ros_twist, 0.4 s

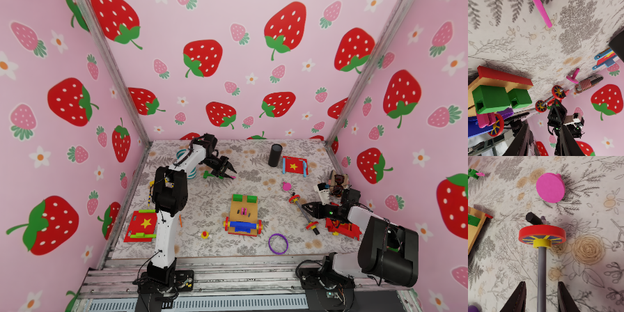R 273 -290 58, 54 57 -62, 31 -82 -49, 31. L 413 51 121, -10 -73 -67, 73 -51 45, 29. Camera -132 66 863, 67 -2 -74, -2 -100 1

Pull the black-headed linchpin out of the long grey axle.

right_twist: {linear: {x: 0.002, y: -0.003, z: 0.002}, angular: {x: 0.00, y: -0.01, z: -0.01}}
right_gripper: {position: 0.030}
left_twist: {linear: {x: 0.016, y: -0.007, z: 0.000}, angular: {x: 0.10, y: 0.54, z: 0.42}}
left_gripper: {position: 0.028}
